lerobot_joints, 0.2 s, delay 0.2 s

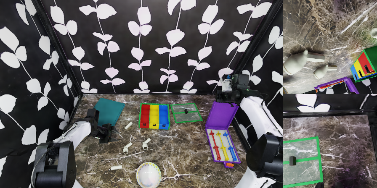R joints -9 106 100 -41 -5 -5, 504 -372 235, 69 -3 -73, -5 -100 -1, 14. L joints 2 95 59 -42 38 -82, 323 214 92, 18 -61 -77, 96 -6 27, 37. Camera -60 57 836, 70 2 -72, 2 -100 -1
{"right_j1.pos": -8.7, "right_j2.pos": 106.3, "right_j3.pos": 99.8, "right_j4.pos": -40.5, "right_j5.pos": -4.8, "right_j6.pos": -4.7, "right_grip.pos": 15, "left_j1.pos": 2.2, "left_j2.pos": 95.2, "left_j3.pos": 59.2, "left_j4.pos": -42.4, "left_j5.pos": 38.1, "left_j6.pos": -82.2, "left_grip.pos": 40}

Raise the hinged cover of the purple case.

{"right_j1.pos": -8.4, "right_j2.pos": 106.8, "right_j3.pos": 99.8, "right_j4.pos": -40.3, "right_j5.pos": -3.7, "right_j6.pos": -4.3, "right_grip.pos": 12, "left_j1.pos": 2.2, "left_j2.pos": 95.2, "left_j3.pos": 59.2, "left_j4.pos": -42.4, "left_j5.pos": 38.3, "left_j6.pos": -82.0, "left_grip.pos": 41}
